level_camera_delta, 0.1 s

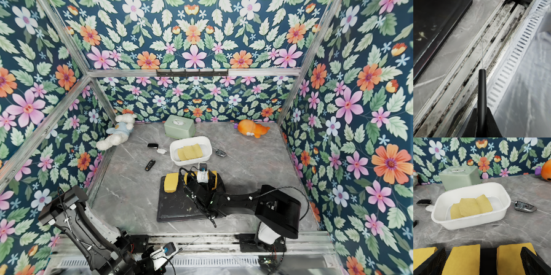R -37 753 394, -11 33 94, 99 13 7, 86. L -149 798 54, 57 76 33, 51 -1 -86, 9. Camera 889, 0 78 63, 100 1 0

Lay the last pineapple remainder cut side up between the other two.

R537506508498501492501 L500500500500500500491
